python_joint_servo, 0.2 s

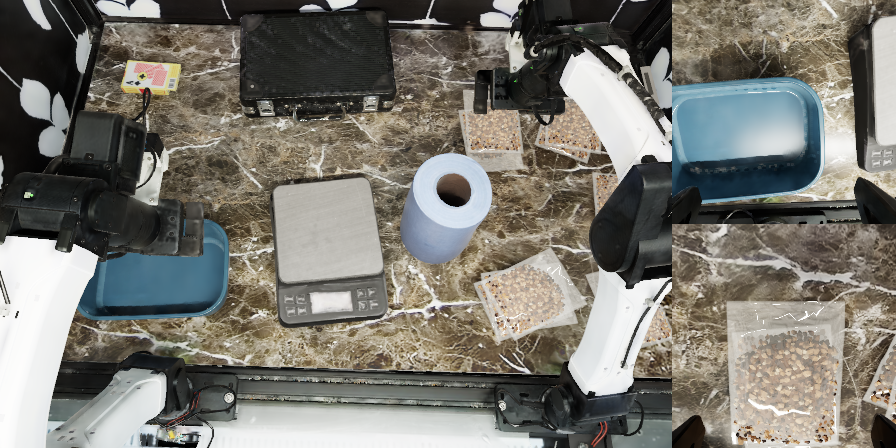R joints 9 125 112 -59 2 7, 499 -233 105, 32 1 -95, 2 -100 0, 94. L joints -4 64 67 -78 -1 -4, 209 293 197, 25 0 -97, 0 -100 0, 95. Camera -1 53 821, 35 0 -94, 3 -100 1
right.servo_j([0.161, 2.189, 1.950, -1.021, 0.040, 0.116])
right.gripper.move(0.094)
left.servo_j([-0.064, 1.115, 1.174, -1.361, -0.023, -0.064])
left.gripper.move(0.095)

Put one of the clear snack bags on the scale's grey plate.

left.servo_j([-0.064, 1.115, 1.174, -1.363, -0.023, -0.065])
